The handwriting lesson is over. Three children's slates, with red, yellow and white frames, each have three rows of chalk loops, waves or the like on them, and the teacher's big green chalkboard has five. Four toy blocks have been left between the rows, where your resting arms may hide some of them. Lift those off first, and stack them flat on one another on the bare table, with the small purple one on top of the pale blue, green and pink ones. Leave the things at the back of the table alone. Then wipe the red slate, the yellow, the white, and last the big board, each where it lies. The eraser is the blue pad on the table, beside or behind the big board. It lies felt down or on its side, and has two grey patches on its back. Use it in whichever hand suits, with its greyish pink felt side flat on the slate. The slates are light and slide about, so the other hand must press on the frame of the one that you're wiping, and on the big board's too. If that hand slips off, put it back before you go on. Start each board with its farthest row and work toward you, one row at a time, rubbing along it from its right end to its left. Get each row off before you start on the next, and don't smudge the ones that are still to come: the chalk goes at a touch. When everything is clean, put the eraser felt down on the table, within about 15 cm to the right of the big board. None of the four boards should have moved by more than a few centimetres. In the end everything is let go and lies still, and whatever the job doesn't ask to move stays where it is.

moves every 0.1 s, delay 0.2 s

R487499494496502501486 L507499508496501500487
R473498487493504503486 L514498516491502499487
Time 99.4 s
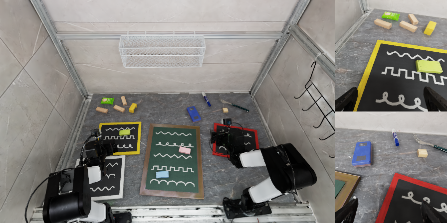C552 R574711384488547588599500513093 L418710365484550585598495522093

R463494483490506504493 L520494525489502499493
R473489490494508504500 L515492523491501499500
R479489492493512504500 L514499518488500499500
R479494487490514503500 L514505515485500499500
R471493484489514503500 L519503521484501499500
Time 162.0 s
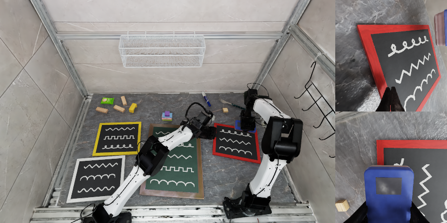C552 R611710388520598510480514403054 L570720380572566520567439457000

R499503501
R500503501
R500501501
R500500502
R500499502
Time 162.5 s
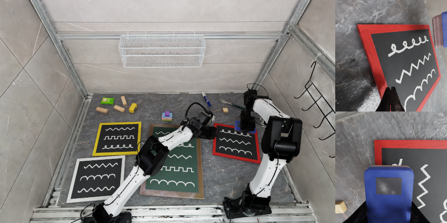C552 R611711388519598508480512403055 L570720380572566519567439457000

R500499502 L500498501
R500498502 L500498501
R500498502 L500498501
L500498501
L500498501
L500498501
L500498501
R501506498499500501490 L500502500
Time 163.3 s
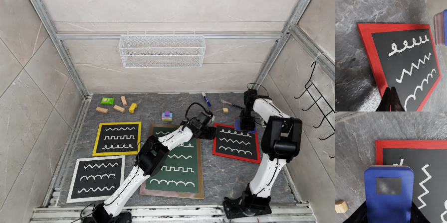C552 R611711388519598509480513403055 L570721380572567519567440457000

R503512497497500501490 L500506499500500500500
R505517495496500501490 L500510498499500501500
R504519495495500501490 L500513497
R502514496497499501490 L500513498
R501512496497499501490 L500515497
R501511497498498501490 L500515498499500501500
R501513496497498501490 L500515498
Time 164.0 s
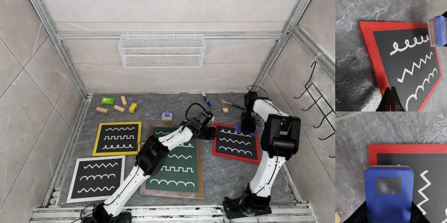C552 R613715387519598504478508403055 L570722380571567519568440458000

R501513495497498501490 L500514498
R500510495497499501490 L500515498499501501500
R499507496 L500517498498501501500
R498506496 L501515498
R498505496 L501515498
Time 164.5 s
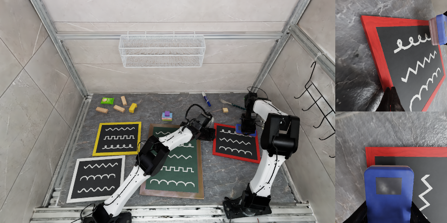C552 R614718387519598502478506403055 L569724379571568518568440458000

R498504497 L500515498
R498504497 L500515498
R498504497 L500515498
R498504497 L500515498
R498504497 L499515497
R498503497 L498514496498500502500
R499502498 L497514496497500503500
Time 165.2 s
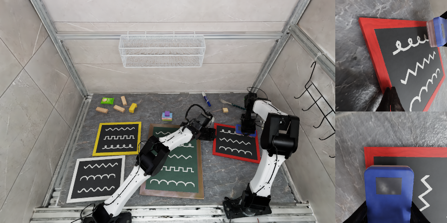C552 R614719386518598501478505403055 L570724380572567519567439457000

L496514496497499504500
L496514496497499504500
L495514496497499504500
L495513496497499504500
L495513495497499504500
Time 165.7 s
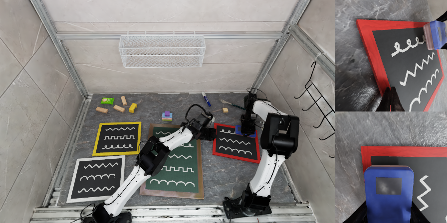C552 R614719386518598501479505402055 L571724380573566519566439457000

R499510497497499500490 L495513495497499504500
R499520495494499501490 L495513495497499504500
R499525493493500501490 L495513495497499504500
R499524492492500501490 L495513495497499504500
R499518494494500501490 L495513495497499504500
R499522492493500501490 L495513495497499504500
R498514495495500501490 L495513495497499504500
R497506498498501501490 L495513495497499504500
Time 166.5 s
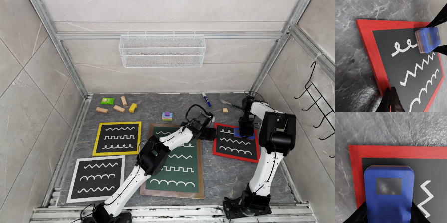C552 R613724384518598496480500402055 L571724380573566519566439457000

R484506500 L495513495497499504500
R472506502 L495513495497499504500
R463506504 L495513495497499504500
R455506507499500503490 L495513495497499504500
R452505507499501504490 L495513495497499504500
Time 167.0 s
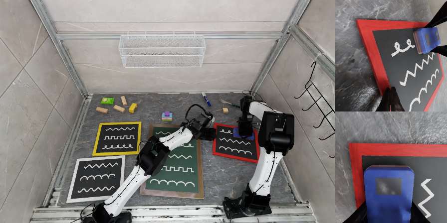C552 R610725385521598496480500402055 L571724380573566519566439457000

R453505507499503504490 L495513495497499504500
R458502507500503504490 L495513495497499504500
R463498507501504503490 L495513495497499504500
R475509500497504502490 L495513495497499504500
R487521495493504502490 L495513495497500504500
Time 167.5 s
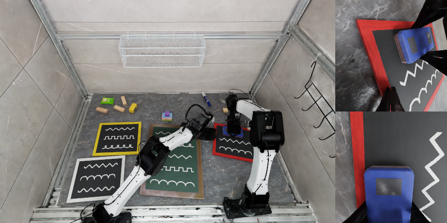C552 R597724388522598497482500402055 L571724380573566519566439457000

R494520494493504501490 L495513495497499504500
R495520493494503501490 L495513495497499504500
R497503498500503503490 L495513495497499504500
R498487503505502504490 L495513495497499504500
R504469505511502505490 L495513495497499504500
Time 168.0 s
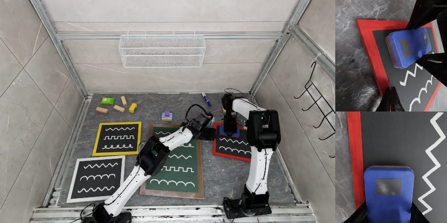C552 R593724389521598495481499402054 L571724380573566519566439457000

R508452508516502505490 L495513495497499504500
R519450499516502503490 L495513495497499504500
R528457491514501500490 L495513495497500504500
R527472485509500499490 L495513495497499504500
R526486478505499499490 L495513495497499504500
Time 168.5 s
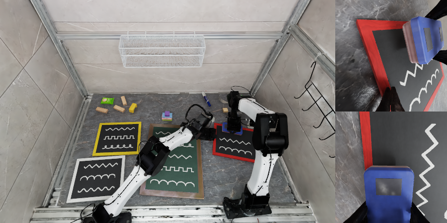C552 R598714388518598507478510403054 L571724380573566519566439457000

R522491478505498499490 L495513495497500504500
R520490478505498498490 L495513495497499504500
R517492486504498499490 L495513495497499504500
R514495494504498499490 L495513495497499504500
R511499496502499499490 L495513495497500504500
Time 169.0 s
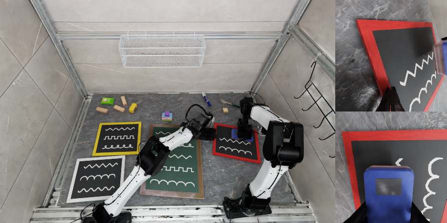C552 R607715375518598505478509403054 L571724380573566519566439457000

R507497498 L495513495497500504500
R505497501502499499490 L495513495497499504500
R505498502502499499490 L495513495497499504500
R505500501501500500490 L495513495497499504500
R505502499499500500490 L495513495497500504500
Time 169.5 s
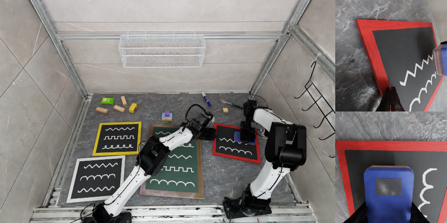C552 R609717373518598504479508402054 L571724380573566519566439457000

R505504499 L495513495497499504500
R504507499498500500490 L495513495497499504500
R503506499 L495513495497499504500
R502504500 L495513495497500504500
R502501500 L495513495497499504500
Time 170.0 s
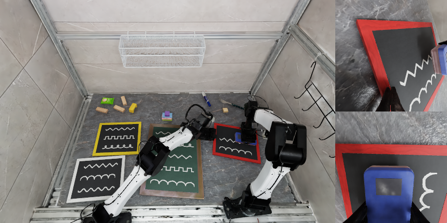C552 R610719373518598502480506402055 L571724380573566519566439457000

R502500501 L495513495497499504500
L495513495497499504500
L495513495497499504500
L495513495497500504500
L495513495497499504500
L495513495497499504500
L495513495497499504500
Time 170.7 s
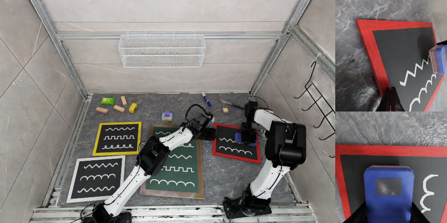C552 R611719373518598502479506402055 L571724380573566519566439457000

L495513495497499504500
L495513495497499504500
L495513495497500504500
L495513495497500504500
R500510497496500500490 L495513495497499504500
R500520494493500501490 L495513495497499504500
R499523493492500501490 L495513495497499504500
R499519494494500501490 L495513495497500504500
R499514495495500501490 L495513495497499504500
R499518494494500501490 L495513495497499504500
R498511496496500501490 L495513495497499504500
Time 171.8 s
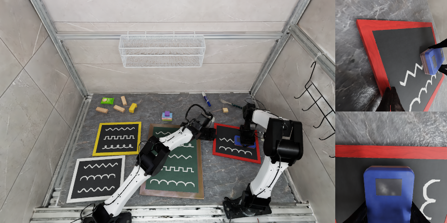C552 R611724371517598496479500402055 L571724380573566519566439457000

R497505499499500500490 L495513495497499504500
R485505501 L495513495497500504500
R472505503 L495513495497499504500
R463505505 L495513495497499504500
R455504506 L495513495497499504500
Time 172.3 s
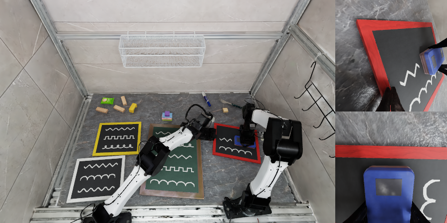C552 R610724372519598495480499402055 L571724380573566519566439457000

R454504507499502503490 L495513495497499504500
R455504506499503503490 L495513495497500504500
R460501505500504502490 L495513495497500504500
R464498505500504502490 L495513495497499504500
R476508499497504501490 L495513495497499504500
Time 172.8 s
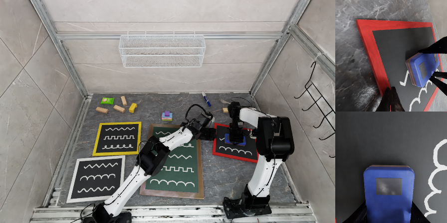C552 R595725376521598497482500402055 L571724380573566519566439457000

R488518494493504501490 L495513495497499504500
R494517493494504501490 L495513495497499504500
R495517492494503501490 L495513495497500504500
R496502496500502503490 L495513495497500504500
R497487501505502504490 L495513495497499504500
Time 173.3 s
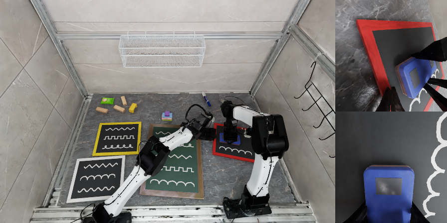C552 R591725376521598495481499402054 L571724380573566519566439457000

R507469502512502505490 L495513495497499504500
R517450504518502505490 L495513495497499504500
R525453493516501502490 L495513495497499504500
R527466482511500500490 L495513495497499504500
R524487469504498499490 L495513495497499504500
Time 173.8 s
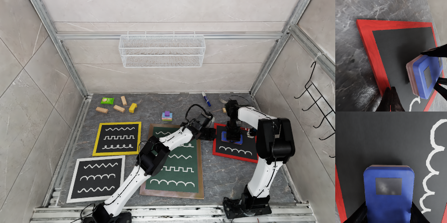C552 R595715376518598506477510403054 L571724380573566519566439457000

R516497474 L495513495497499504500
R515497480501498499490 L495513495497500504500
R513496486502498499490 L495513495497499504500
R513497485502498499490 L495513495497499504500
R511497486 L495513495497499504500
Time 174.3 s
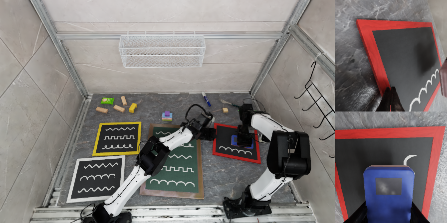C552 R603715365518598505478510403054 L571724380573566519566439457000

R508499491502498500490 L495513495497499504500
R505500496501498500490 L495513495497500504500
R503501499 L495513495497499504500
R502502500500499500490 L495513495497499504500
R502505498 L495513495497499504500
